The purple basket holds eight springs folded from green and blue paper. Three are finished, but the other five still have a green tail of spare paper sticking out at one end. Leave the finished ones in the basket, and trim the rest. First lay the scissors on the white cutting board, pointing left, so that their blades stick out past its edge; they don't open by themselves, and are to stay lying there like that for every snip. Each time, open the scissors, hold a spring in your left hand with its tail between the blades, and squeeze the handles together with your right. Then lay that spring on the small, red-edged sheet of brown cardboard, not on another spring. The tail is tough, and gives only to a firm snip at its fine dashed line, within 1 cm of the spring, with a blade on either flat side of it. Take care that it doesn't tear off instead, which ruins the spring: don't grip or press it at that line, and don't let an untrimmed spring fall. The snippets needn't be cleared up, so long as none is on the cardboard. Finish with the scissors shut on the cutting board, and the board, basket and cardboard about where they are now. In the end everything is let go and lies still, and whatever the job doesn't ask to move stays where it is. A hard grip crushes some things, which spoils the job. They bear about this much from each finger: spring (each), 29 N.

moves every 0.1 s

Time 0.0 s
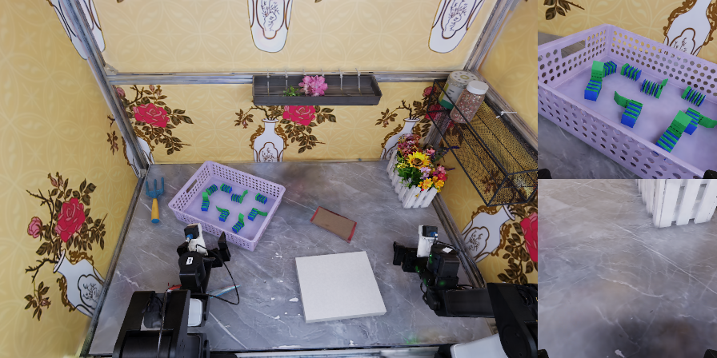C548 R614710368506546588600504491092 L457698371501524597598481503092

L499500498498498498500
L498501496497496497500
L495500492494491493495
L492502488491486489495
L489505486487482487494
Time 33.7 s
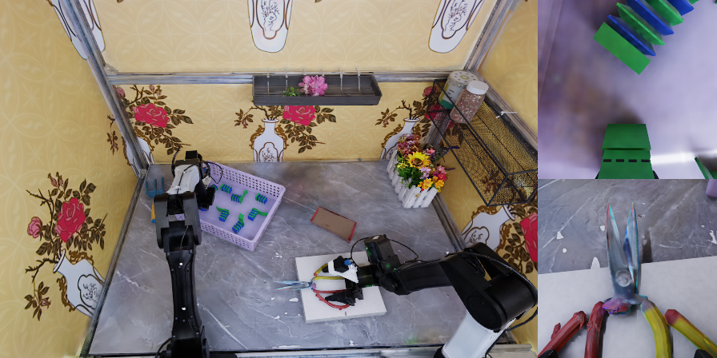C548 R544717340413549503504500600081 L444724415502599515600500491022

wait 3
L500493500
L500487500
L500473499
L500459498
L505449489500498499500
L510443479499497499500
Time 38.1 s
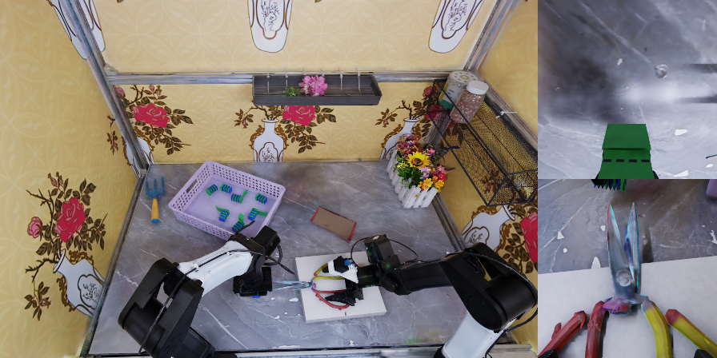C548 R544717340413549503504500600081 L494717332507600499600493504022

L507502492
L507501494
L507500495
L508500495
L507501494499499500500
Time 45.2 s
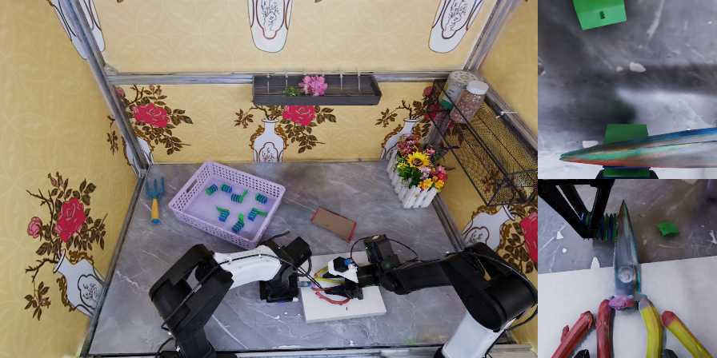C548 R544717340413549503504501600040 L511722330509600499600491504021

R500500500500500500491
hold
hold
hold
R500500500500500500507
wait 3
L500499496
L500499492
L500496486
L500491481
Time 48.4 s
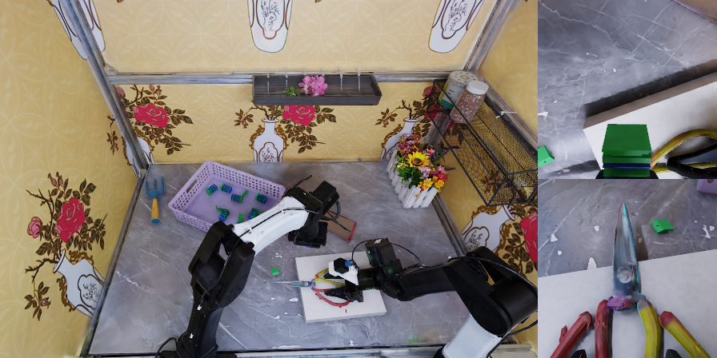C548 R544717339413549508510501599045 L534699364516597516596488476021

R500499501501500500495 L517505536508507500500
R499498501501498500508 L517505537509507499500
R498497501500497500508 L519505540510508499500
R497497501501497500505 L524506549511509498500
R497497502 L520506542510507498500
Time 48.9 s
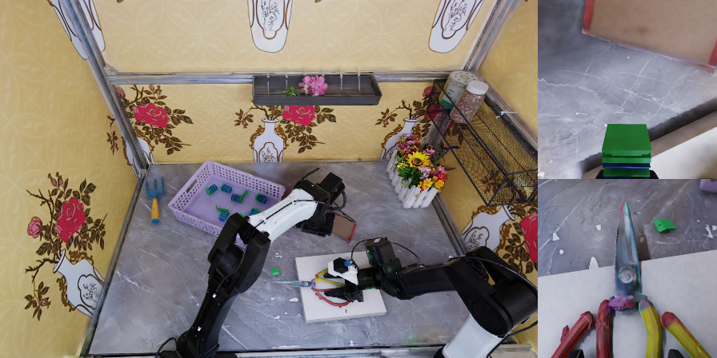C548 R544717339414550507509502600050 L540702375517596520594490467021

R496497502501497501500 L519507541510508499500
R496496502501497501500 L520506541510508499500
R495495502501497501500 L525506548511509499500
R495496501501497502500 L518506539509507499500
R496496501501497502500 L516509537509507500500
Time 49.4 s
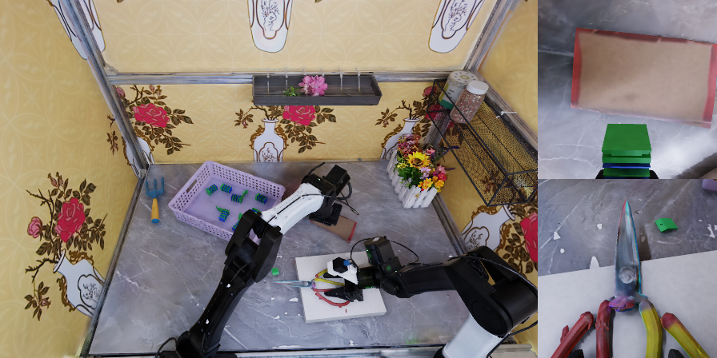C548 R544717339414551506508502600050 L548706389520594527590493457021

R496496501501497502500 L514509535508507501500
R496496501501497502500 L517507537509507500500
R496496501501498502500 L513509532507506501500
R496496501501498502500 L505508521505504502500
R496496501501498502500 L503510516503503502500
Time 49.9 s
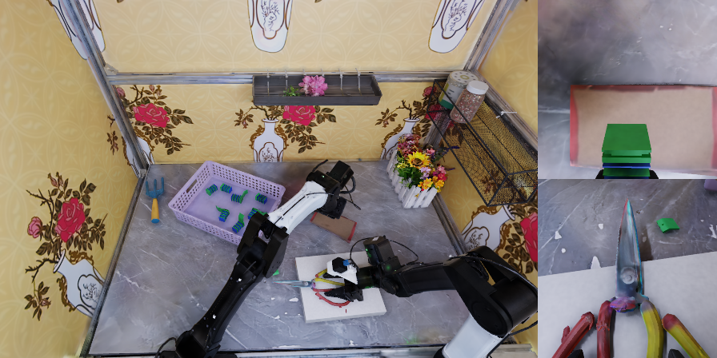C548 R544717339414551505507502600050 L554710399522592533586497449021

R496496502501498502500 L501511513503502502500
R497497502 L503512514503502501500
L501513512
L502511513
L501507512
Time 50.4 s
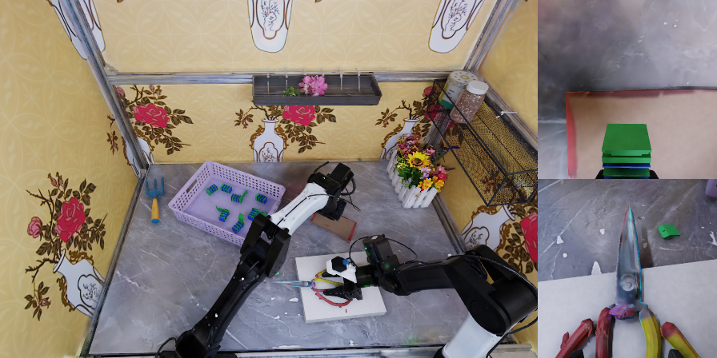C548 R543716340413550504505502600050 L555713401521592532585499447021

L502507512
L501508510
L501510509
L501510509
L501509509
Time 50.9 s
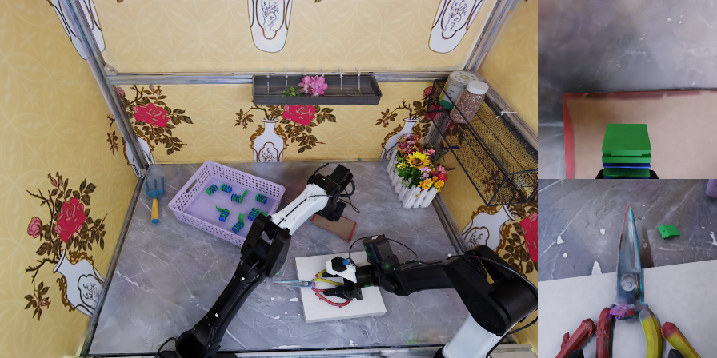C548 R543716339413550504505502600050 L555716401520593532585500447021

L502503510503500499500
L502502511503500498500
L502502511503499498500
L502502510503499498500
L502502509503499498500
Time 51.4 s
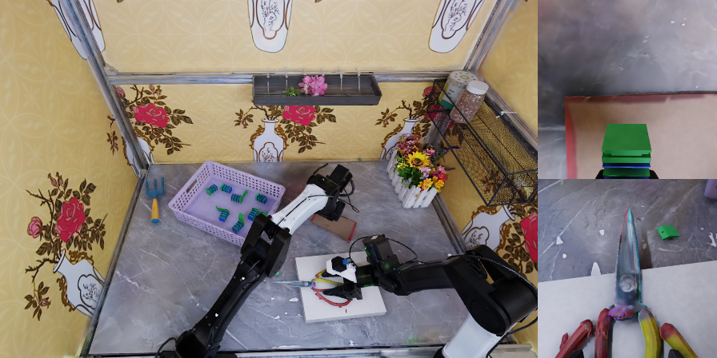C548 R543716340413550504505501600050 L554716402521592532585500447021

L502500507
L502500504
L501501501
L500502500
L499502499
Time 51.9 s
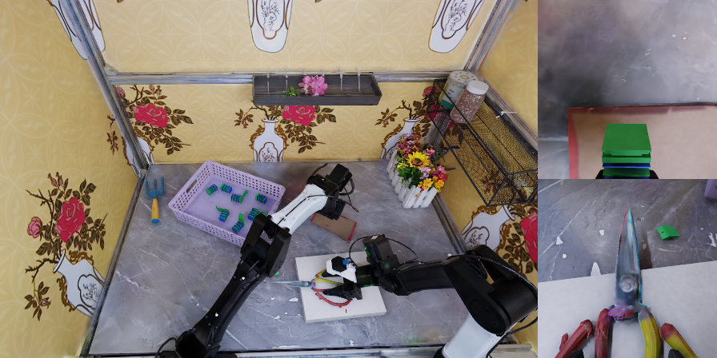C548 R543716340413550504505501600050 L555716404522591535585500447021

hold
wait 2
L499504499
L498507499
L498512499
L498514499
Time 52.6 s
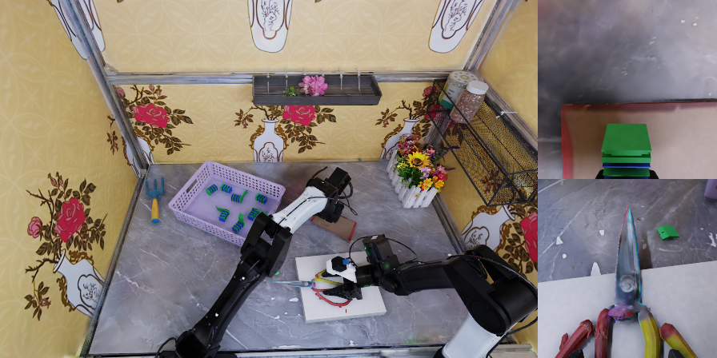C548 R543716340413550504505501600050 L554721403520592533585500447022

L500508501
L502500504502500498500
L501497502
L499499500
hold
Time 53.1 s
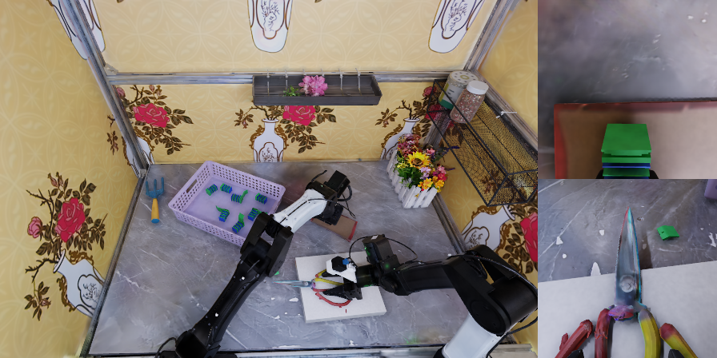C548 R543716340413550504505501600050 L555723404521591534585500447021

hold
L498499498500500500516
L498499498500500500516
L499497499500500500510
L500493500
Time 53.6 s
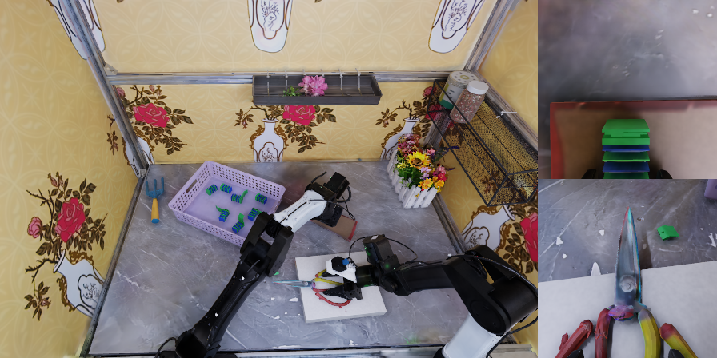C548 R543716340413550504505501600050 L554725404521592534585500447036

L500493499
L500493499
R501501500 L499488499
R501502500 L499482498
R500504500 L498470498
R500505500 L500456499
R500504500 L496444501
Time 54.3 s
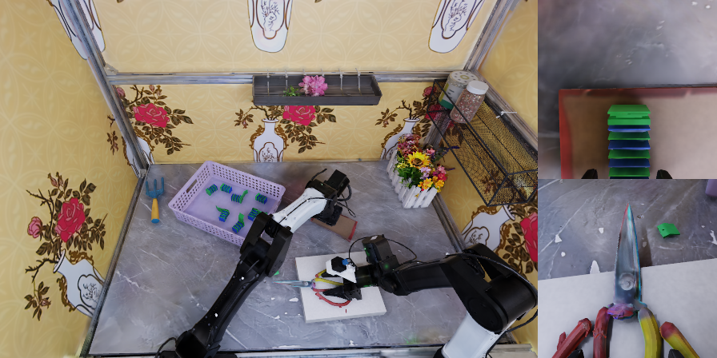C548 R543717340413550504505501600050 L553720402520593532585500448036

R500502500 L490439500502500498500
L488453498
L479463499498499500500
L471471497497499501500
L465473496496499501500
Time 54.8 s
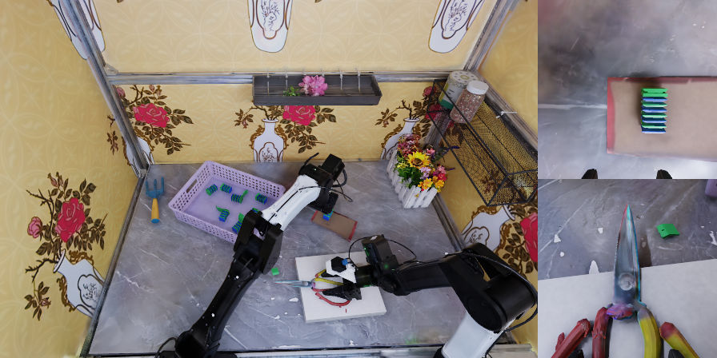C548 R543717340413550504505501600050 L545706403518593532586501450036

L461472497496499501500
R501501499 L462472497496500500500
R501501499 L462477496496500500500
R501501498 L475486494496501500500
R501501499 L475487494496501500500
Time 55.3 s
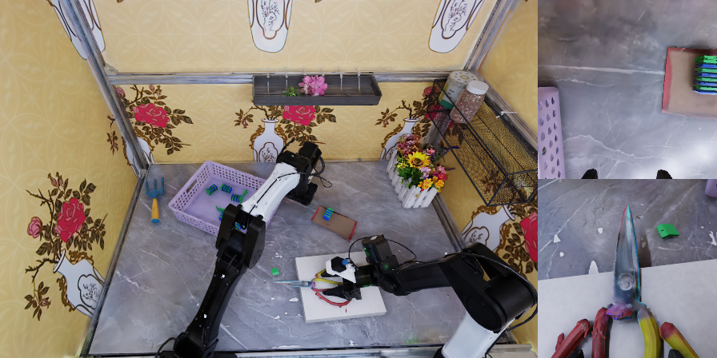C548 R543717340413549504505501600050 L528698404514595529589501454036

R501501499 L474485495496501500500
R501501499 L467483494495501500500
R501501499 L474483496497501500500
R501501499 L471486495497501500505
L470490493496501500505
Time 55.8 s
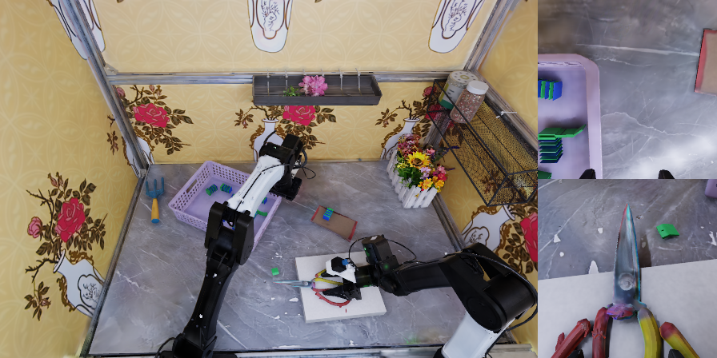C548 R543717340413549504505501600050 L515694404511596525590501456040

L465491493495501501500
L474491496497501500500
L473494496497500500500
L471497494496501500500
L465499494495501500500
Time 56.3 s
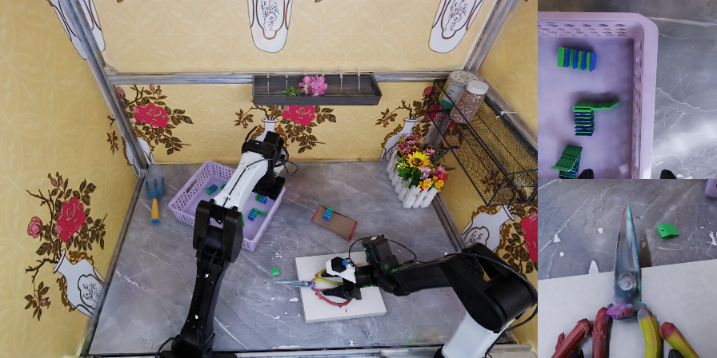C548 R543717340413549504505501600050 L501693403508598520591501458041

L474498496497501499500
L472499497497500499500
L472501496497501500500
L468502496496501500500
L476500496497501499500
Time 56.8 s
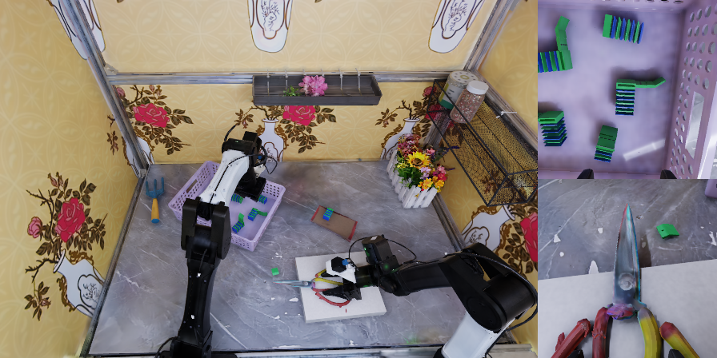C548 R543717340413549504505501600050 L488695403506599516592501460041

L473501497497500499500
L472503496497501500500
L467505496496501500500
L475503496497501499500
L476506497497501499500
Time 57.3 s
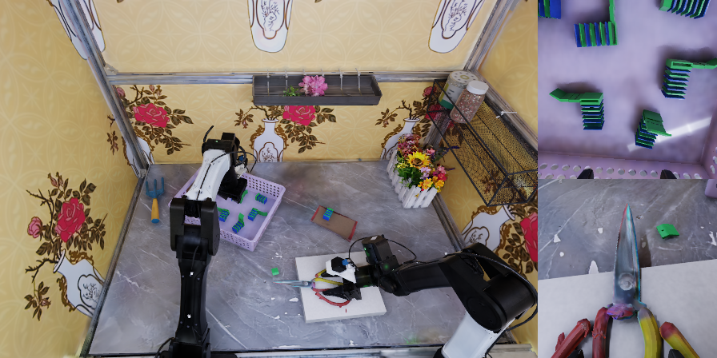C548 R543717340413549504505501600050 L472698403503599512593501464041

L479510496496501500500
L479511497497501500500
L479512498497501500500
L486510498
L492511501
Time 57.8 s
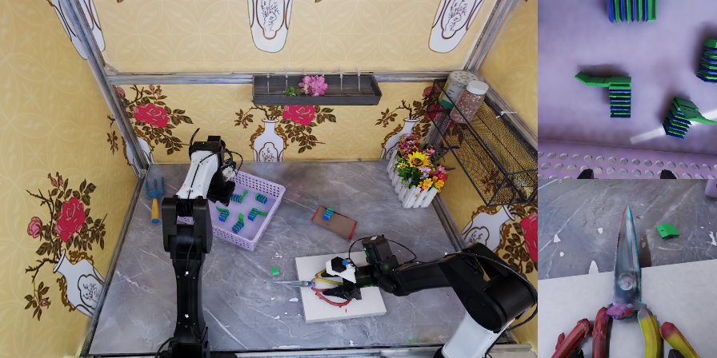C548 R543717340413549504505501600050 L463700402502600508593501464041

L496514501499502499500
L497515501
L496513503499501499500
L496512504
L497512503
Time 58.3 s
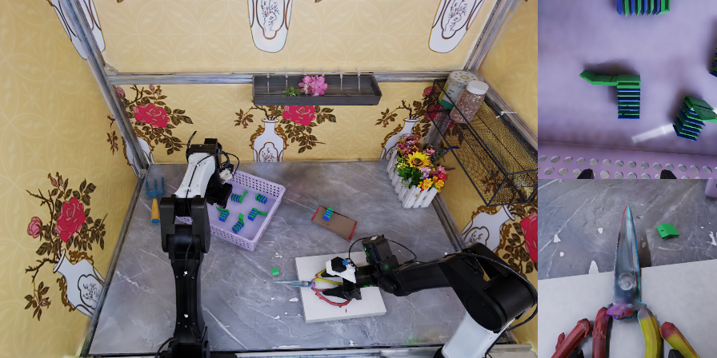C548 R543717340413549504505501600050 L460703402502600508593501464041

L500515502
L501517502
L503515502
L503512503
L503511502
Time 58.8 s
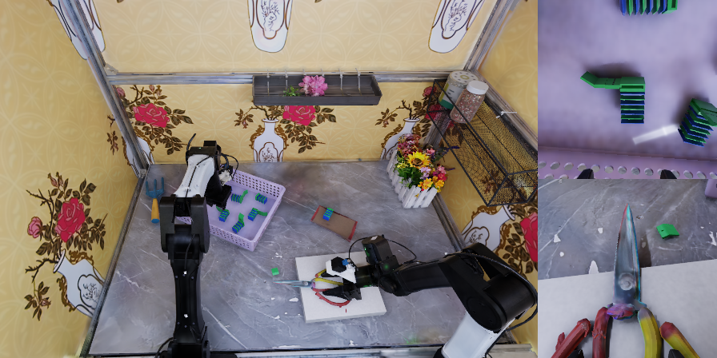C548 R543717340413549504505501600050 L460705402502600508593501464041

L503510501
L503510501
L503510501
L503509501
L503508500
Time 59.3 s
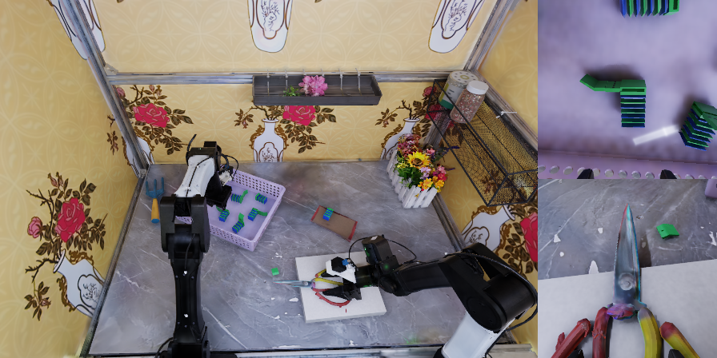C548 R543717340413549504505501600050 L460706403502600508593501463041

L503506500
L502503500
L502501500
hold
hold
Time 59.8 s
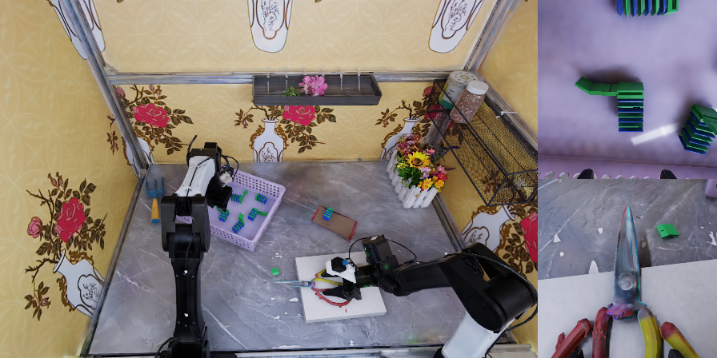C548 R543717340413549504505501600050 L460708403503600507593500463041

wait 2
R500500499500501500505 L501506500
R500500500500501500505 L502512501
R500500501500501500513 L502522501
R499500502500501500511 L502527503
R500500502500501500506 L502525504
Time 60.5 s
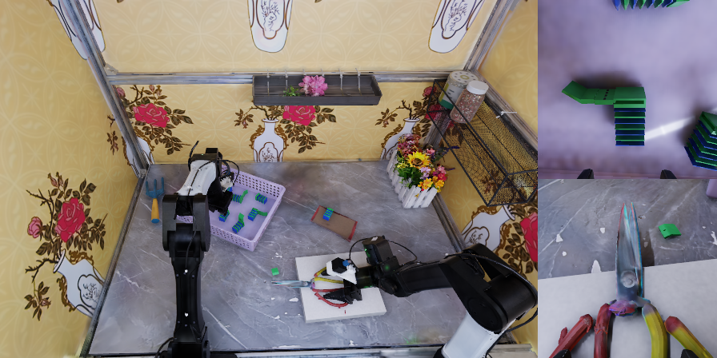C548 R543717339413549504505501600065 L460713402503600505593499463041

R500500502500501500512 L502520505
R500501501499501500512 L502515505
R500501501500501500506 L502512505
L502510505
L502507503
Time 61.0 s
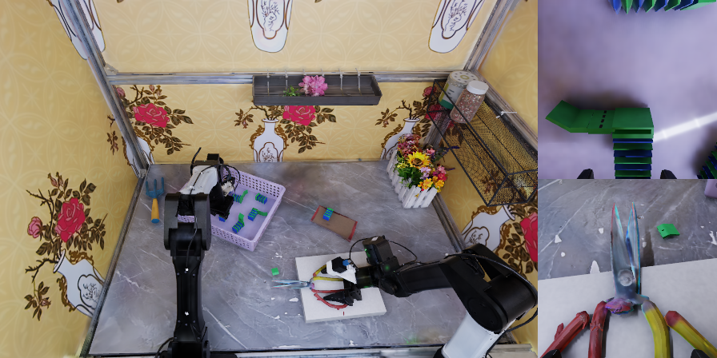C548 R543717340413549505506501600077 L460720403503600506593499463041

R500501500500500500507 L502507502
R500501500500500500507 L502508501
R500501500500500500505 L502509501
L502509500
L502507500
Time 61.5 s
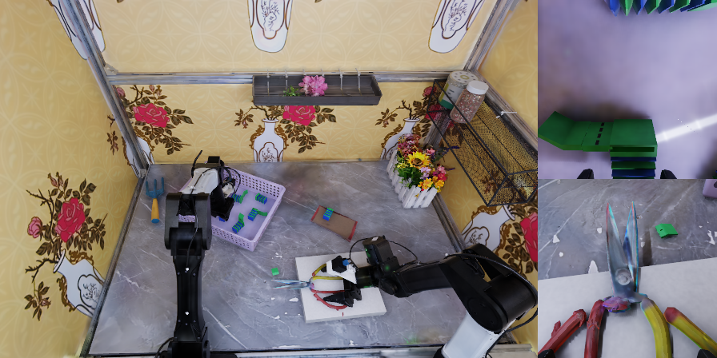C548 R543717340413549505506501600084 L461723403503600506593499463041

L502504501
L501502501
hold
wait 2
L501501500500499501495
L501501499500499501495
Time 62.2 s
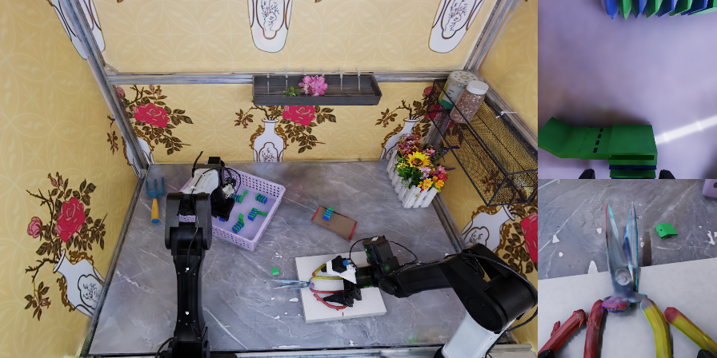C548 R543717340413549505506500600084 L461724404503600507593500463039

L501501499500499501493
L499500499500499501493
L498499501500499501493
L498498501500499501493
L498498501500499500493
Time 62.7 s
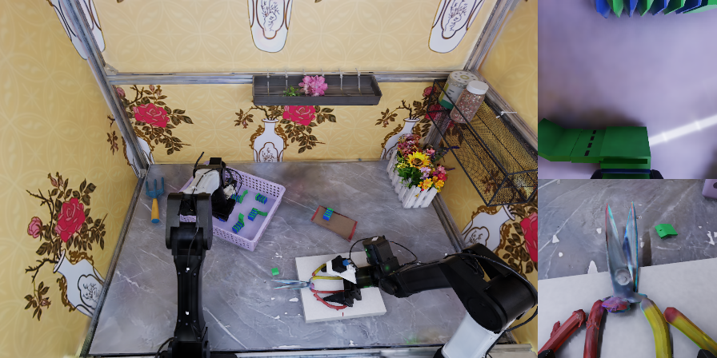C548 R543717340413549505506500600084 L462724403503600507593499463025

L499498501500500500493
L499498501500500500493
L500498501500500500493
L499498501500500500495
L499499501500500500495
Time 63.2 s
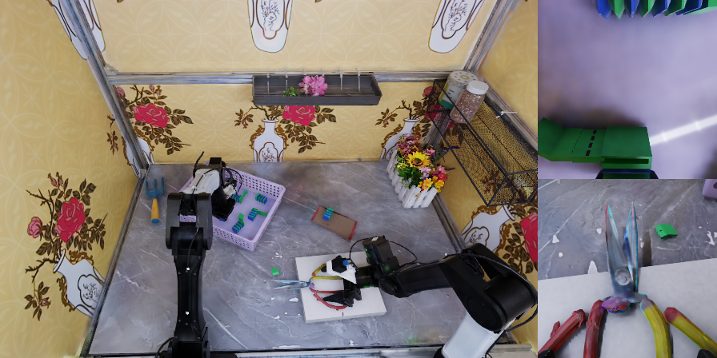C548 R543717340413549505506500600084 L462724403503600507593499463021

L500499500500500500506
hold
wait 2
L500494500
L500488500
L500475500
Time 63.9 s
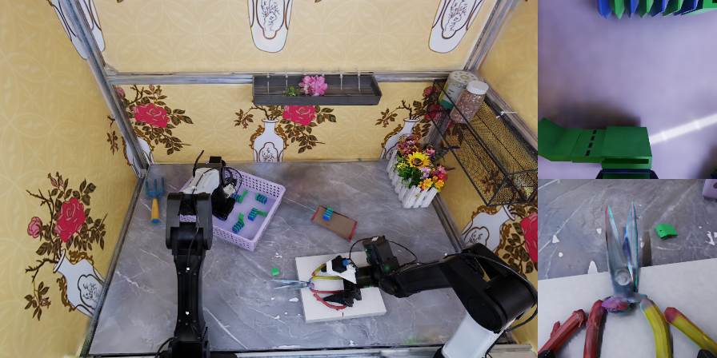C548 R543717340413549505506500600084 L462722404503600506593499463021

L500464499
L502455492500499497500
L505448485500498493500
L511440472499496486500
L516431465499494480500
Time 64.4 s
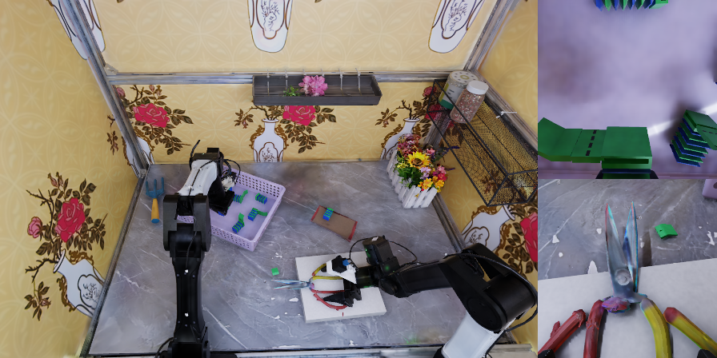C548 R543717340413549505506500600084 L463710400509600504593493465021

L519432461500493476500
L522441456498492473500
L525459452496492472500
L527471452495493471500
L528478454496493470500
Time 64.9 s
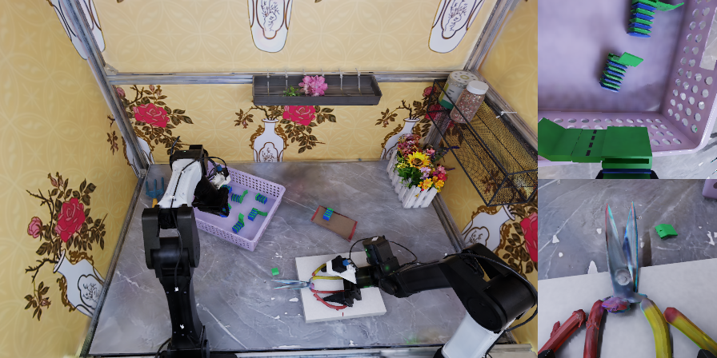C548 R543717340413549505506500600084 L469693384536593503591466475021

L528477458499492470500
L527476461500492470500
L527476465502492470500
L527480467503492470500
L527486466503492469500
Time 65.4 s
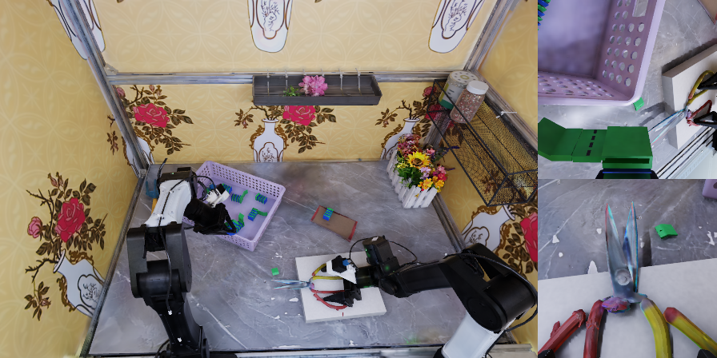C548 R543717340413549505506500600084 L477690366563577502577437488021

L526494467503492470500
L525500470504492470500
L520498482505493477500
L518502484506493478500
L517504484506493478500
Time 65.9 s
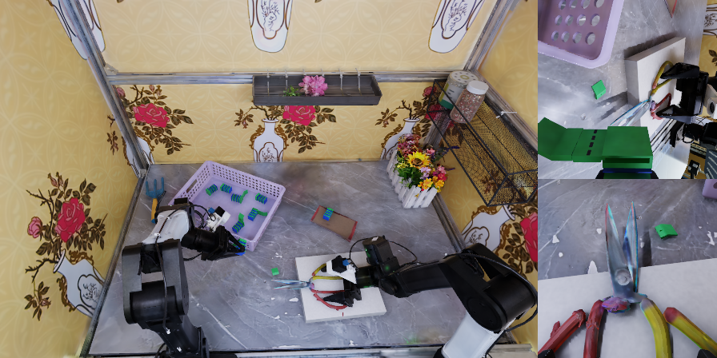C548 R543717340413549505506500600084 L484695354581558507558419498021

L515505483506494479500
L515507482505494478500
L516508482507493477500
L514506483507494479500
L514506483507494479500
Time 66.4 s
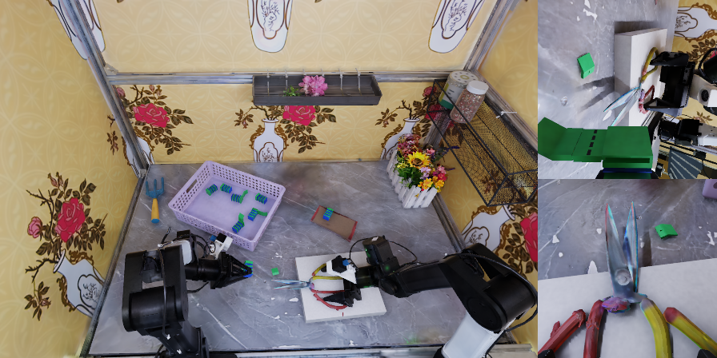C548 R543717340413549505506500600084 L489704343591541510541409506021

L513505486508493479500
L512506485507493479500
L512504487507494481500
L510501493508496483500
L509498495508497485500
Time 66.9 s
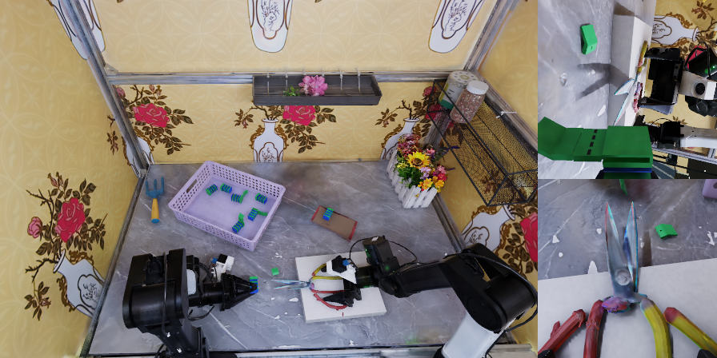C548 R543717340413549505506500600084 L493712334595523520521403511021

L508496497508499487500
L507492499509500489500
L507489502511502492500
L508489502510503495500
L509490501509503497500
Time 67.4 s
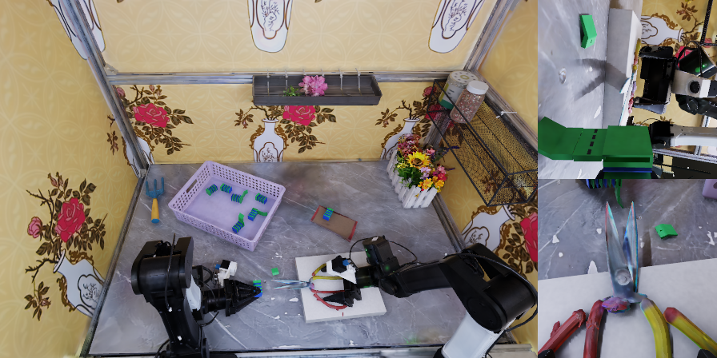C548 R543717340413549505506500600084 L496714333597515521513401511021

L509490499508503498500
L508490499508503499500
L507491500507503500500
L505491500507502500500
L503493499506501500500
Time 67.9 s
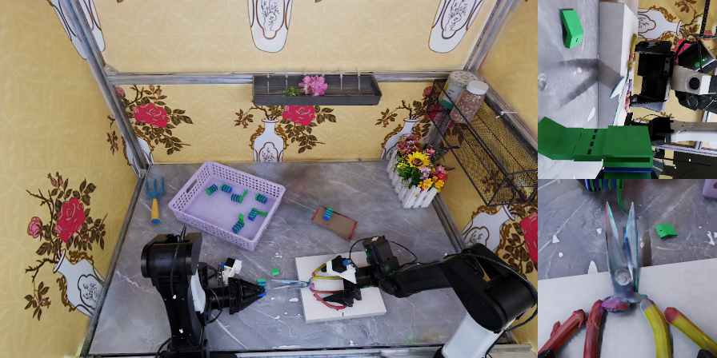C548 R543717340413549505506500600084 L499713333597513518512401508021

L501494498505501500500
L501494497505501500500
L501495496505501500500
L501494497505501500500
L501495497505501499500
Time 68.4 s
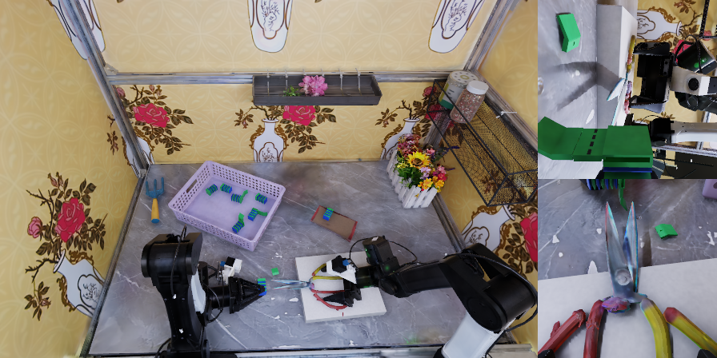C548 R543717340413549505506500600084 L499713333597513518512401506021

L500495498505501499500
L500497498503501499500
L500499498
L500499498
L500500498
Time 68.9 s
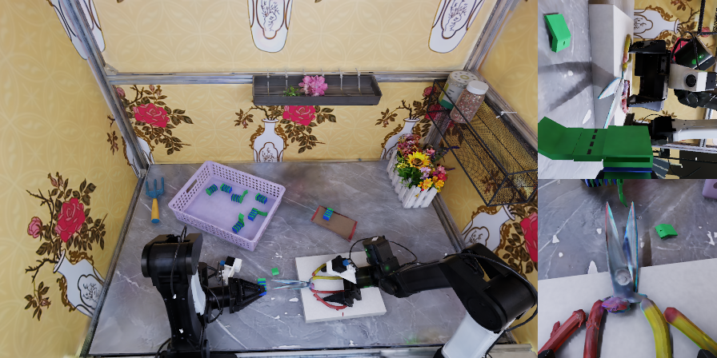C548 R543717340413549505506500600084 L499712333597512518512401503021

hold
hold
hold
hold
hold
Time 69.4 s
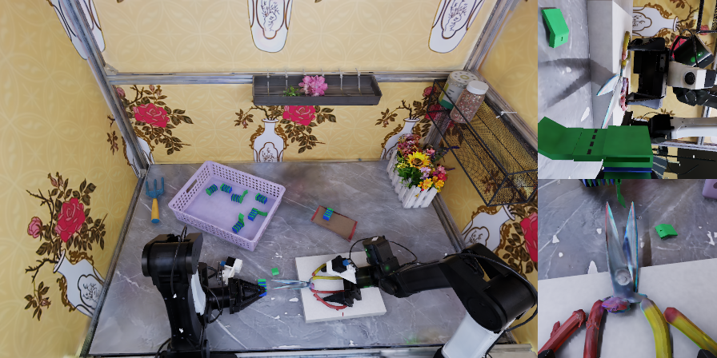C548 R543717340413549505506500600084 L499712332598512517511401503021

hold
L502501500
L503502501500500501500
R500500500500500500488 L506502502500500502500
R500500500500500500488 L508501504501501503500
R500500500500500500484 L509502505500500503500
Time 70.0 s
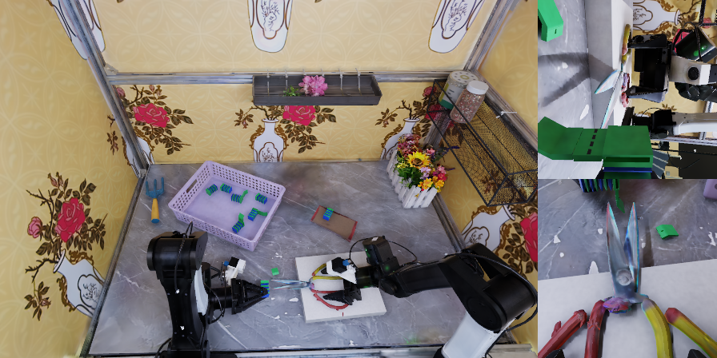C548 R543717340413549505506500600073 L501712331598512514512401502021

R500500501500500500490 L509503506500499504500
R500500501500500499492 L510503507500498504500
L510501508500498504500
L510501508500498504500
L510501508500497504500
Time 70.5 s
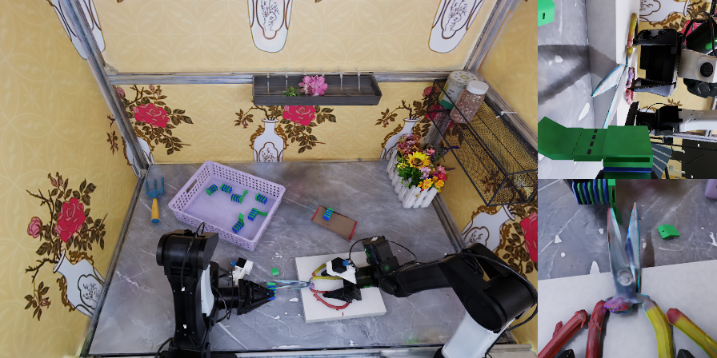C548 R543717340413549504505500600061 L506713330598516510515401503021

L510500508501497504500
L509499508502497503500
L506499509501497503500
L506498509502497502500
L507499508501497503500
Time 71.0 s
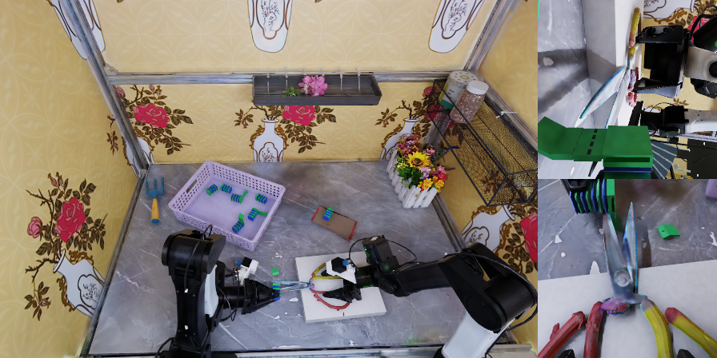C548 R543717340413549504505501600061 L509714330598518508518402502021

L507500507501497503500
L506499508501497502500
L504499508500497502500
L503498508500497501500
L502498508500497501500
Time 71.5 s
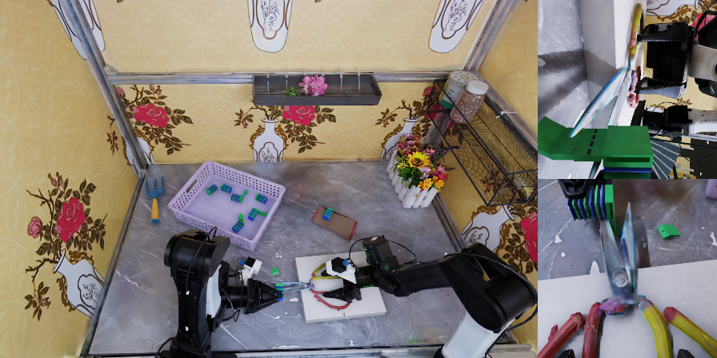C548 R543717340413549504505501600061 L511714330598520507520402501021

L501499507500497501500
L501499507501497501500
L501499507501497501500
L500499507501497501500
L500498505
